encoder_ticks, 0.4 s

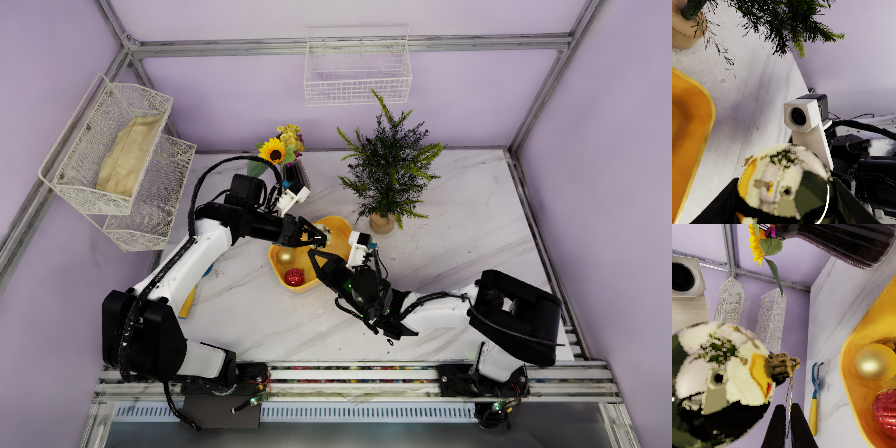R joints 64 96 38 54 20 77, 242 88 189, 71 70 -8, 13 -23 -96, 3. L joints -16 83 65 -42 62 -8, 262 78 230, -2 -91 -41, -44 -36 82, 56. Camera -128 16 908, 53 2 -85, 0 -100 -3
2776,3137,2478,2658,2274,2923,3,1870,2988,2784,1573,2753,1958,56

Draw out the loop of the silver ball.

2748,3172,2431,2745,2260,2477,1,1870,2988,2784,1572,2753,1958,52
